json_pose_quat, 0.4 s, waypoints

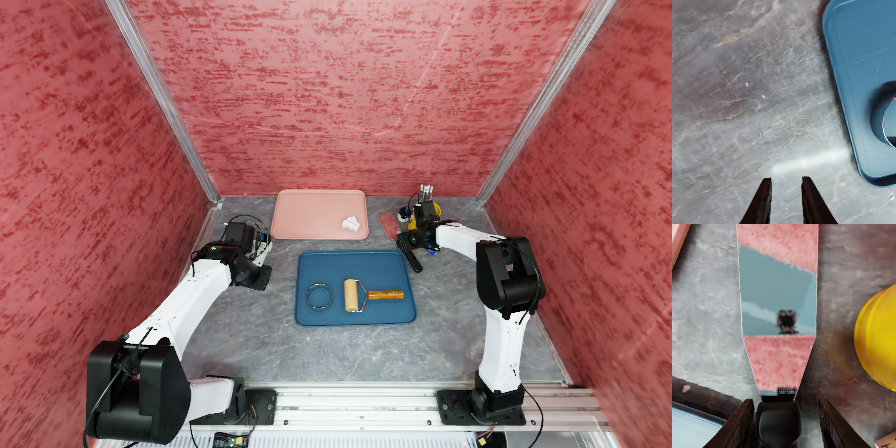R 494 -200 26, 45 16 -88, 33 -94 0, 43. L 296 271 117, 31 -9 -95, -27 -96 0, 19. Camera -52 59 797, 63 -1 -77, 0 -100 1
{"right": {"position": [0.494, -0.200, 0.026], "rotation": [0.041, -0.956, -0.162, -0.243], "gripper": 0.043}, "left": {"position": [0.296, 0.271, 0.117], "rotation": [0.022, 0.977, -0.133, 0.164], "gripper": 0.019}}

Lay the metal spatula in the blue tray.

{"right": {"position": [0.489, -0.199, 0.025], "rotation": [0.043, -0.955, -0.165, -0.241], "gripper": 0.000}, "left": {"rotation": [0.022, 0.977, -0.133, 0.163]}}
